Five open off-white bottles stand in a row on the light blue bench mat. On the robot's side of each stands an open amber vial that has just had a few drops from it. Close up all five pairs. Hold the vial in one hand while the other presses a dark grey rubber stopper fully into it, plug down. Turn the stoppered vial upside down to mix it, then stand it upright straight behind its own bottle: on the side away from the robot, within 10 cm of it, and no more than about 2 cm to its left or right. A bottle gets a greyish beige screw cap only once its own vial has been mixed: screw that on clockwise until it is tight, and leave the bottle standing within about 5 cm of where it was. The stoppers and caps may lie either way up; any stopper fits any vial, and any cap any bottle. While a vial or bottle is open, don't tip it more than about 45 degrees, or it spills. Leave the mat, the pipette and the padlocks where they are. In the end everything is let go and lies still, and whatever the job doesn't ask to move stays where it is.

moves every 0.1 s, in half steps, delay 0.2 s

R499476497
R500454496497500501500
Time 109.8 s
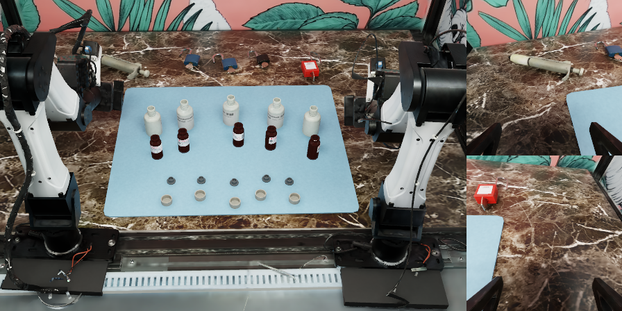C546 R584705489511551586599490493093 L426699500503542591599510492092

R492422490494496501500
R484398492493494500500
R447430460471478501500
R413480424450464501500
R385528387426450501480
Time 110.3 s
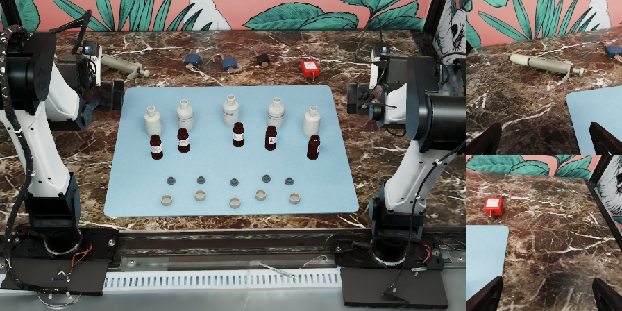C546 R583692487511551586599490493093 L426699500503542591599510492092

R378548368416446499480
R377546361413446492460
R382536357414446486467
R389530354417448478479
R398532350417450471495
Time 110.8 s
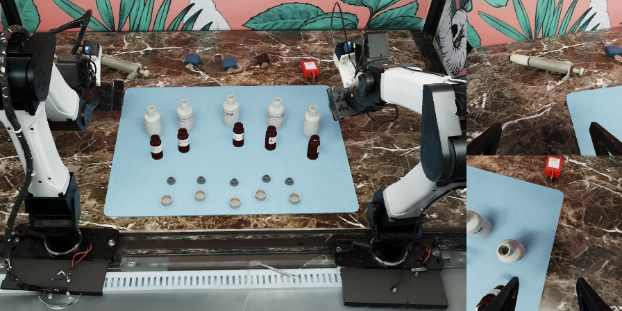C546 R561692471488579560596492528051 L426699500503542591599510492092

R408528354424454463500
R417520362431460459500
R432510391445468463500
R443504414459476467500
R474510443473488476500
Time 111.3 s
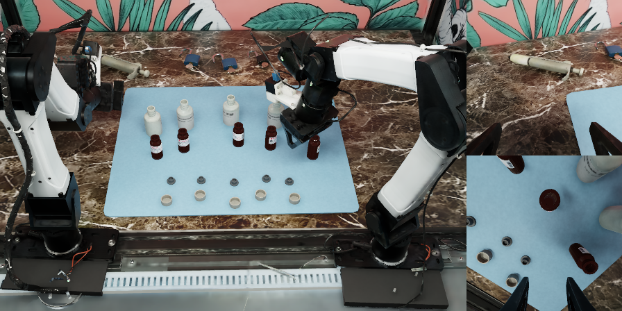C546 R535697447489598515576499565039 L426699500503542591599510492092

R495516459483496482500
R512512474489502488500
R515506481492502490500
R513504482492500490500
R513504482492500490500
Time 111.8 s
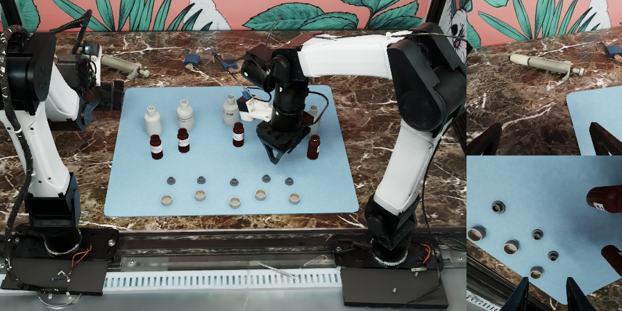C546 R527699440496600503569501572039 L426699500503542591599510492092

R515504484492500490500
R515504484492500490500
R512502484494500491500
R508500491496500495500
R505498496
hold
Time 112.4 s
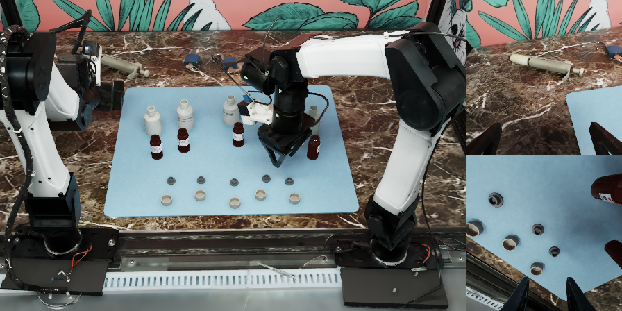C546 R528699438500600500570501572039 L426699500503542591599510492092

hold
hold
R498498503
R498498503
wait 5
R498520511503500502500
R498542518506500506500
R512564510503500502500
R530580498498500496500
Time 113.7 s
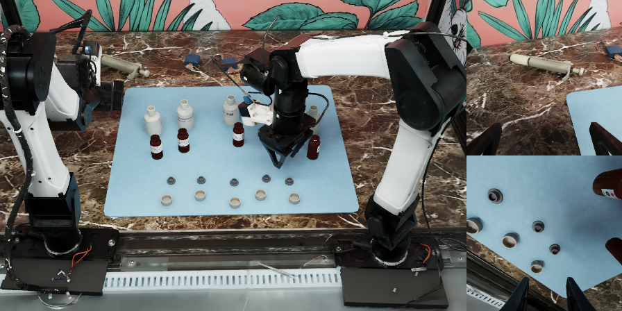C546 R528700438500600500570500572039 L426699500503542591599510492092

R528572494
R517558499
R507544504
R505538503
R504530500
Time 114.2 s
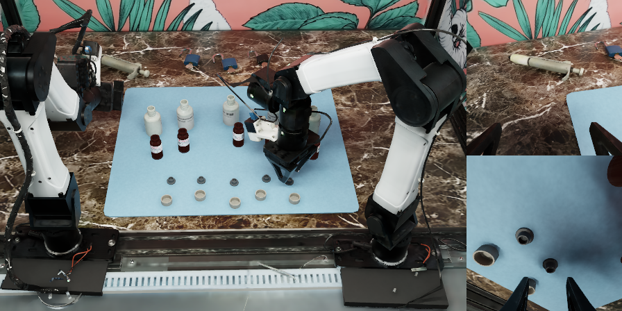C546 R532711438501600499571500571039 L426699500503542591599510492092

R507522497
R508516495
R509514494
R513514491
R513514491
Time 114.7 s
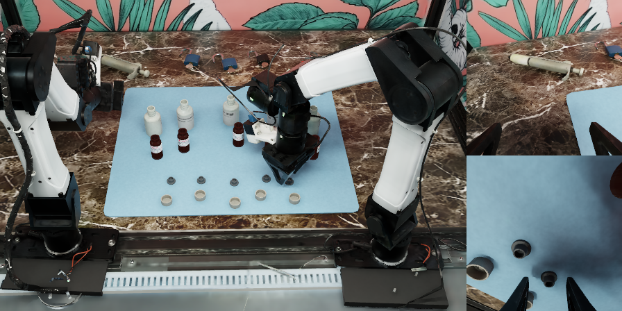C546 R531714439499600501570500571039 L426699500503542591599510492092

R510512492
R505506496
hold
hold
hold
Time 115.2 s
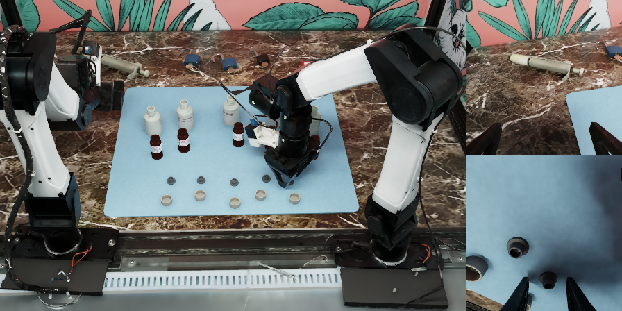C546 R532715438500600500570500572039 L426699500503542591599510492092

hold
R500500500498500499462 L496476500
R500500500498500499462 L490452496497500501500
R480468506501498513484 L497420493495508497500
R459436512506496528491 L502394494496514495500
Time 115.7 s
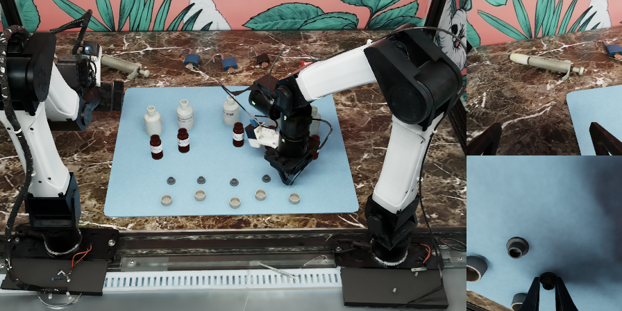C546 R532715438501600499570500572013 L426699499503543590599510492092

R445410524517486556491 L550420466481542488500
R431392534529474582491 L599466433464568482500
R430390539542462598491 L639502404449590475495
R431400534549452602491 L659514388443600471495
R428400535563442599491 L668504372441606463484
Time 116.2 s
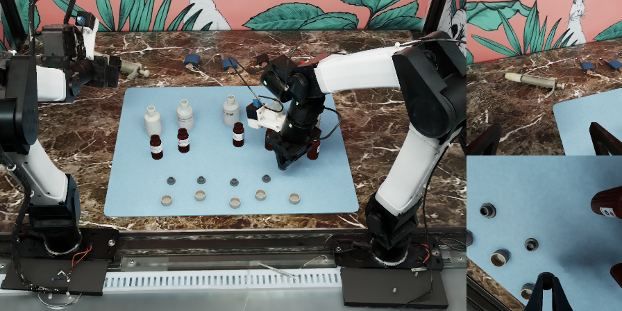C546 R528705442477597508565509575010 L431680496521545587597504475091

R424388542577436599491 L676492361439608454486
R427380541593432592491 L672482360438604451490
R430374539605430588492 L663480362438600449500
R436376530612430578491 L653472370439592450500
R443374523617432569491 L647462380443586447500
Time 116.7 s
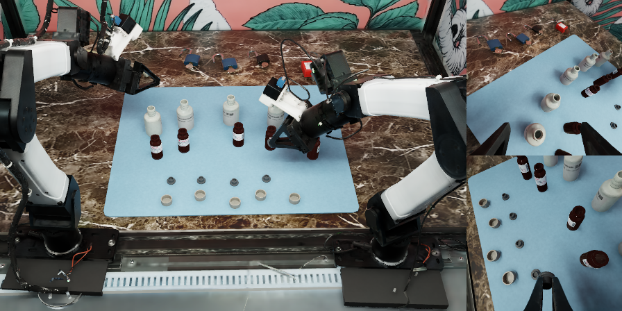C546 R522695448429566523538509592010 L461680479572556541564470429073

R449378517616438559491 L640458402457578452500
R456384510616442552492 L635456422470570455500
R461398509609450545492 L614466435475552465500
R466412509603456539492 L597476443474538474500
R456432503581462533492 L567484455473522483500
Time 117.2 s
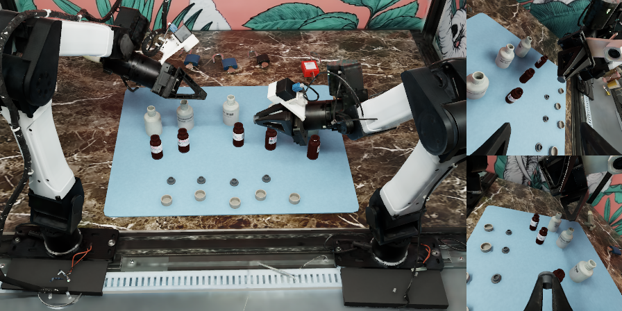C546 R514684454405524521511465593010 L490678463590541485514440421072

R444444498564466526492 L546488468473512490500
R444442495548474521492 L523486482479506492477
R444440495539480517492 L511488486483504494477
R464448494527488513492 L505492484484504495488
R479460496518494509492 L502496482486506496500
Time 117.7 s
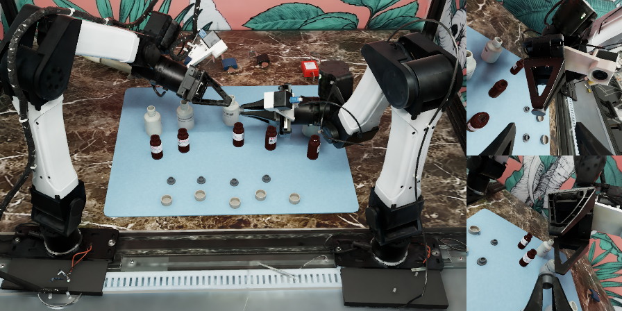C546 R506681456401506508503438578010 L501677457590533473502433426056

R488468500512496507492 L501496479486506496500
R490470501510496506491 L501498479486508496500
R489472498510496506491 L500498481488506497500
R489472498510496506491 L500502486491504499500
R491476499508496505491 L496502491494502498500
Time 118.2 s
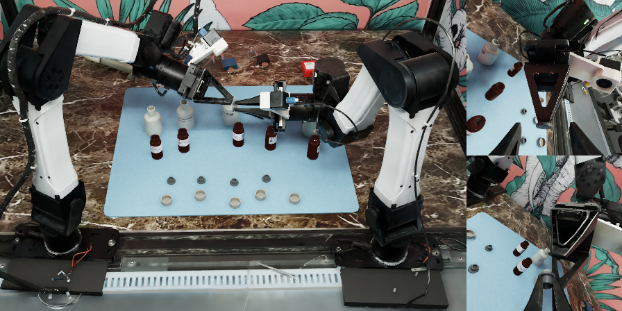C546 R504678456400504506502433574010 L502676457591531471501431428050

R496482500505498503491 L497502493
R498490499
R499496497
hold
hold
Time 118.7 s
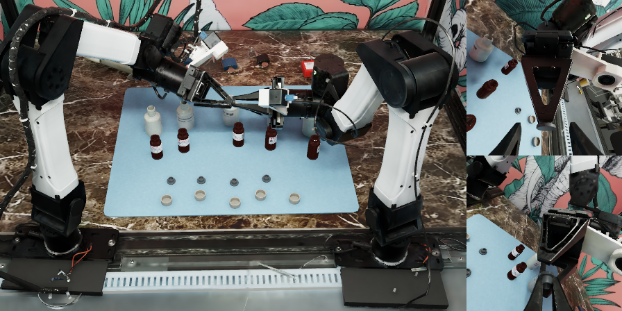C546 R503675456400501505503431572010 L502676455590529469499428431050

hold
hold
hold
hold
hold
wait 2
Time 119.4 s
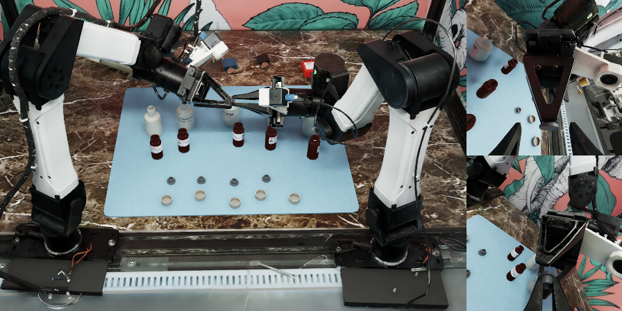C546 R503675456400501505503430571010 L502676455590529469499428431050

L501500503502500501460
L501500503502500501460
L501500503502500501468
L500502504503498502483
L500502504503498502483
L500502504503498502483
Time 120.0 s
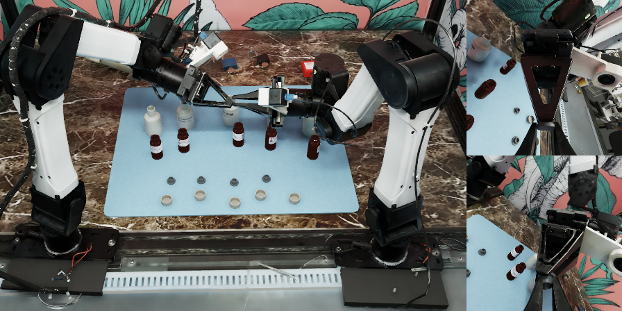C546 R503675456400501505503430572010 L502676455591528468498428431017

R501500498500498500531 L501502503
R501500498500498500531 L501502503
R500500500500500500523
hold
hold
L500496500
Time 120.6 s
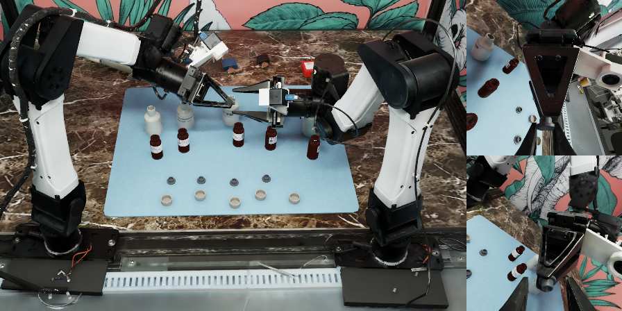C546 R503675455400501504502430572039 L502677455590530469500428431017

L471500501494498506490
L441506500489494514490
R484512514482524498500 L422514503464476539490
R470526526463548498500 L417518507444458559490
R448540515443560497500 L419522501426444576490
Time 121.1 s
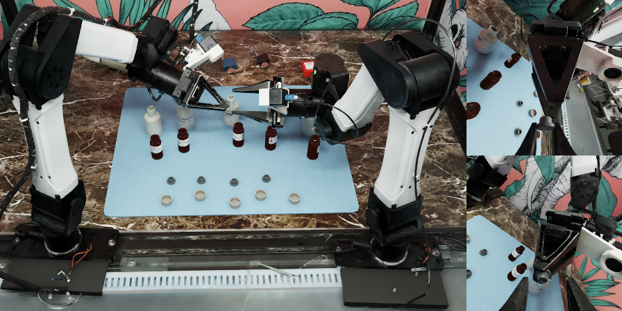C546 R503675456400501505503431572040 L497678455590533470505425433017

R439550506428566497500 L417524500414436587490
R438552508425574500506 L412530504408426593490
R441554515426582501506 L408538503406418597490
R447556523431590504506 L401544496408412600490
R449556532437596505500 L396546493410408604490
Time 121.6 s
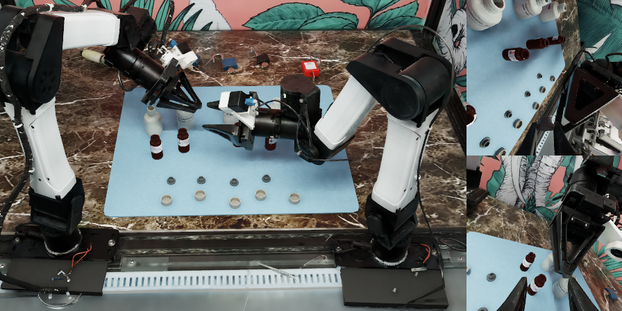C546 R487681450405510528521457588043 L483681458577561480557421476017

R443554537448602512500 L400544498419406602490
R443554537455604514500 L402546502424406601490
R448552538465596518500 L416550494434416589490
R455546540473588521500 L431552485443426575490
R482536550483566515500 L454550476459448554490
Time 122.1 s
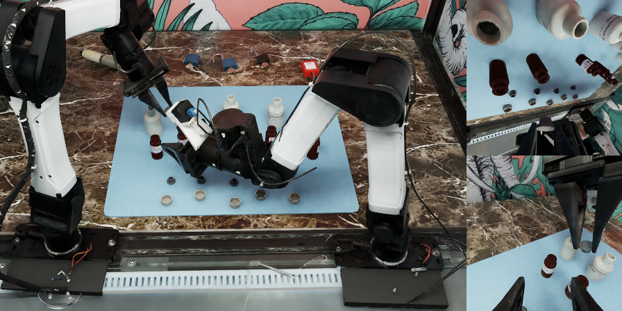C546 R469691446425525562561487578047 L469687461544587479585467541017

R501532550491546511500 L475544472470466536490
R518522540497528505500 L483530478482478522490
R513514527498518503500 L489524476483486515490
R509506523501512503500 L490518482486492510490
R506504520501510503500 L492514483489494510490
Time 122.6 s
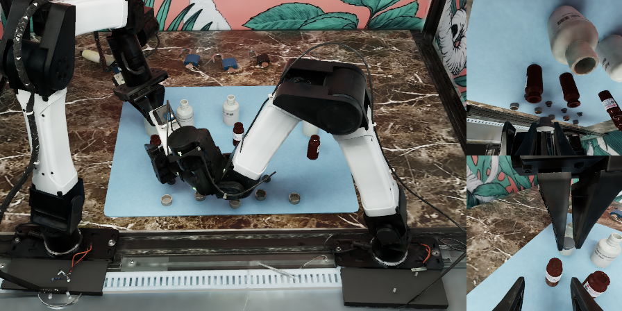C546 R463697450444527578581497559047 L463693461529592474576494565017

R505504518502510501500 L492514483487496509490
R504504517502508501500 L492514483487496509490
R503504514502506501500 L494512484489496507490
R504502509 L494510484490498505490
R501498506 L495506485492498505490
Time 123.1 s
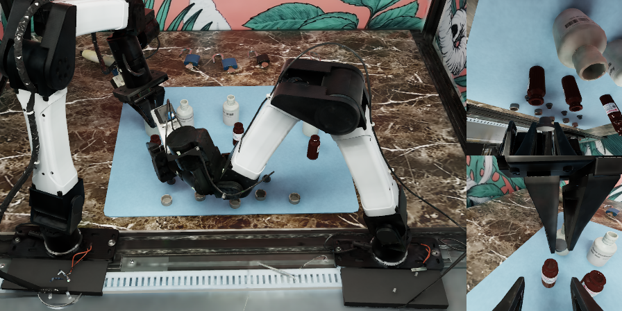C546 R464697452447527580583497556047 L463694461527593474575497566017

R497494501 L496500491495500504490
R497494501 L497500493
R497496501
hold
hold
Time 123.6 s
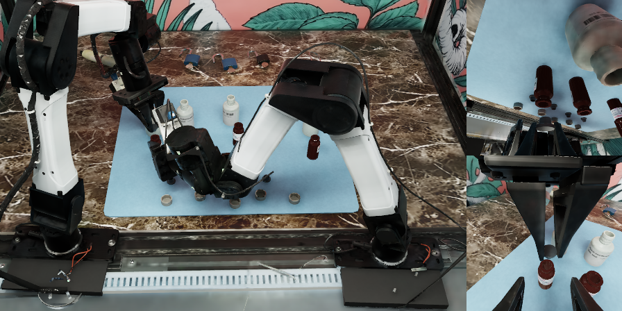C546 R464698453448526581584497555047 L462695458525592470574502567017

hold
R496522507 L502504501
R490544515 L503510499
R487556525 L502516497
R483556527 L505520496
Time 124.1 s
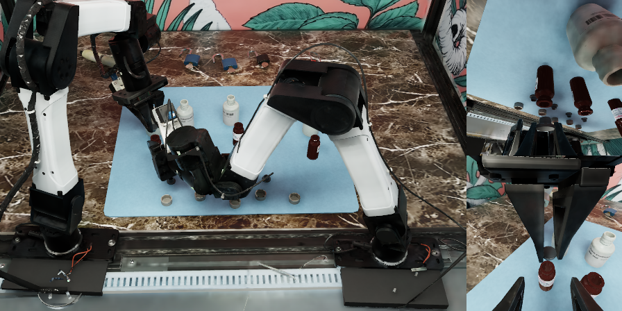C546 R464699454448525582584498554047 L462695458525592470574502567017

R478526524501496503495 L505514503
R474504522501494506495 L506508509505500496490
R479492510501494503500 L507504511505498496490
R485492502502494501500 L505504510505498496490
R492500495499494497500 L505504510
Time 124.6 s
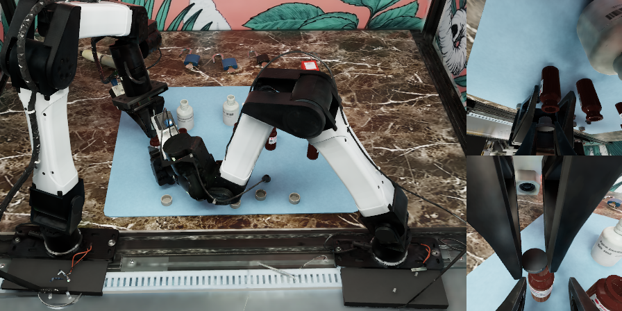C546 R462708460450526583585498552043 L462697456524592468574504567017

R495504492499494497500 L505504510
R495504492499494497500 L505502508
R494504494499494497500 L504500505
R494504494 L503500502
R496504495 L503498502
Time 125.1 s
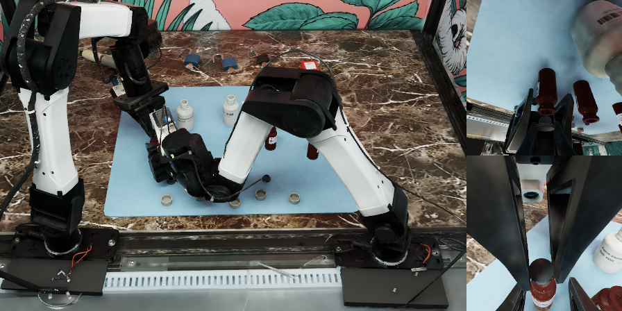C546 R461707460449525582585499553043 L462698457524592470574502567017

R499504497
R501504498
hold
hold
R503504499
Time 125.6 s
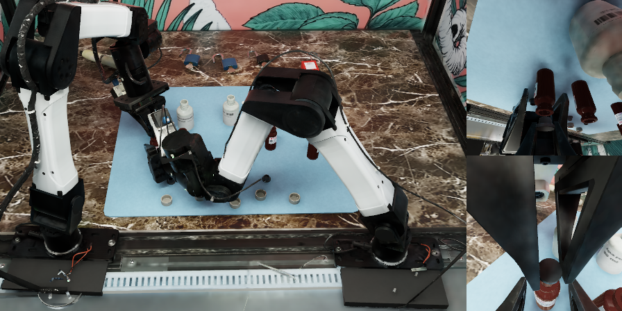C546 R460707460448526581584498555043 L462698458525592470574501567017

R503504499
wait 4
R503502499500500500460 L497498501
R503502499498500499460 L495498504
R503504499498500499477 L496498502
R503502499500500500477
R501502498499500497477
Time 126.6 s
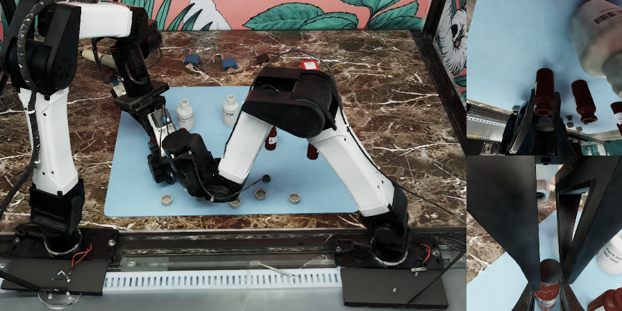C546 R460707460448526581584499555024 L462698458526592470574501567017

hold
hold
R503502499
R503502499
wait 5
R502502501
hold
L497502501
L497504501
L497508501
L498510499
L498514499
L498518499499502502490
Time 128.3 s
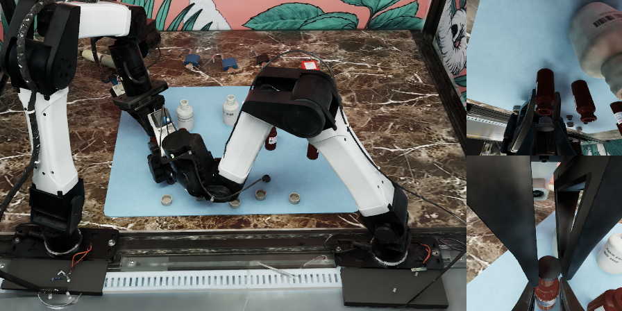C546 R460707460448526581584498555024 L462698458526592470574501567017

L495524497498502503490
L493532496498502506490
L489540495497502508490
L484548495497502512490
L478560493495502516490
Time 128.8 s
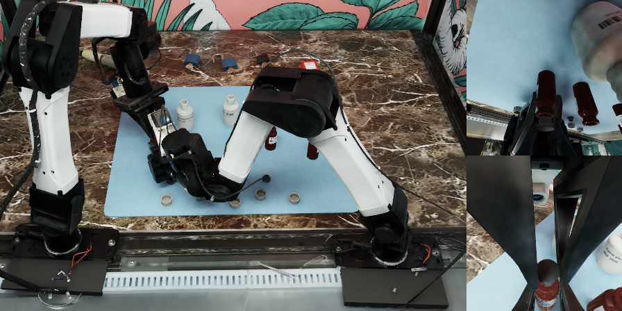C546 R460707460448526581584498555024 L462699458525592469574502567017

L473572490493504519490
L466584486493504522490
L461594483491506525490
L461586483493506526490
L462582485495506527490
